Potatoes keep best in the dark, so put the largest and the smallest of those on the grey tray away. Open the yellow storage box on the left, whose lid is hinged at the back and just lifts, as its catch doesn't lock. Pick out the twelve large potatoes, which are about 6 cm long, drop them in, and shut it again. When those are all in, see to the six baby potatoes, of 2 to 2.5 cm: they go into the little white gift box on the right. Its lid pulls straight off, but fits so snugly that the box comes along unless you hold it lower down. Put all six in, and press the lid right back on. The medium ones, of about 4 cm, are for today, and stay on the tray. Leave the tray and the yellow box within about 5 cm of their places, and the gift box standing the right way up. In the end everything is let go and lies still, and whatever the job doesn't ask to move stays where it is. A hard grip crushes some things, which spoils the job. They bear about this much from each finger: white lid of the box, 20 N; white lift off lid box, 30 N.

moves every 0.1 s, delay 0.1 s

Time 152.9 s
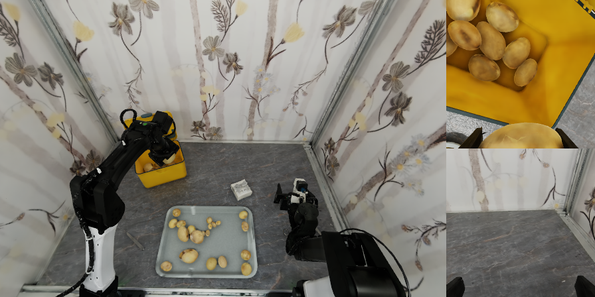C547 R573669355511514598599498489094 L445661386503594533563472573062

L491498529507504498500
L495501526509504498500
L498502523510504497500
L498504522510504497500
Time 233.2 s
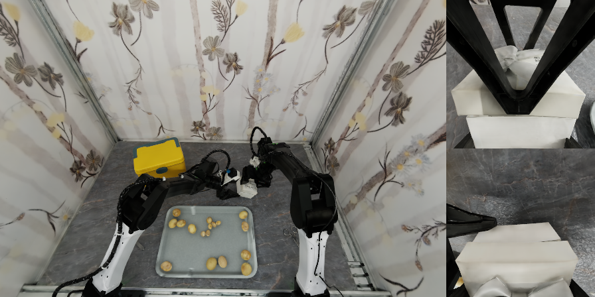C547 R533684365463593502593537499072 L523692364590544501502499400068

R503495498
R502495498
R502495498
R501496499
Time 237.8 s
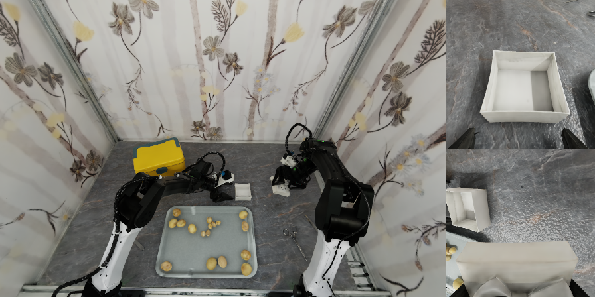C547 R564674358458591502591542500072 L516695365587550499499499400074

L485461482510518521492
L480471474508518523492
L477479466507518525492
L476482464507518525492
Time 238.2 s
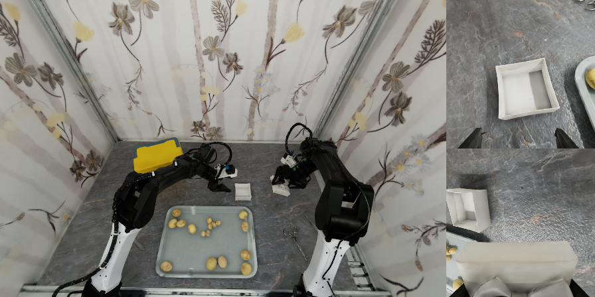C547 R565674358458591503591542500072 L514685365576565493483510402062

L475483463508518525492
L475481465509518524492
L475479466509518523492
L475477468510518523494
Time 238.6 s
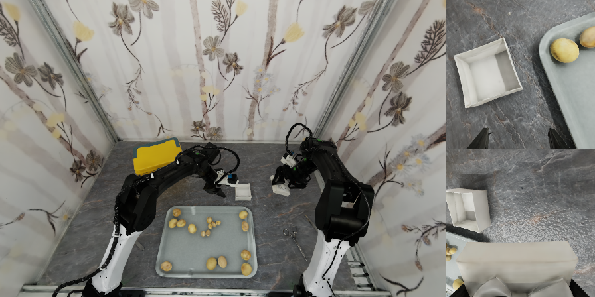C547 R565674359458591503591542500072 L508685357556582487465510407050

L474476469510518523500
L474476470510518523500
L474476470510518523500
L474476472509517522500
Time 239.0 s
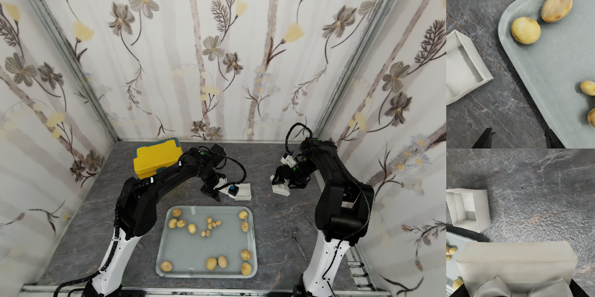C547 R565674359458591503591542500072 L503683348532594489445509417046

L478477478507513516500
L479477482506511514500
L480478484506509512500
L482479483505509512500
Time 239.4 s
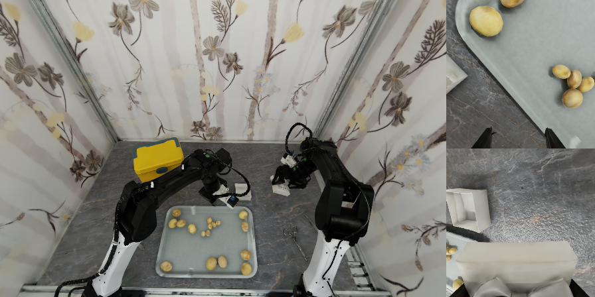C547 R565674359458591503591542500072 L499682344518598492436506424046

L484480482504508511500
L486483483502507509500
L485484484502506508500
L484484484502506508500
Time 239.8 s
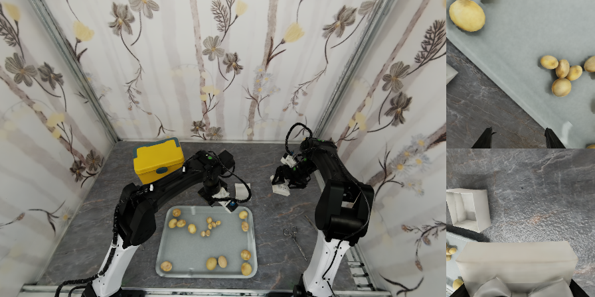C547 R565674359458591503591542500072 L497681342509600497430504428046

L484483483502507509500
L486483483501507508500
L487484485500505506500
L488485487499503505500
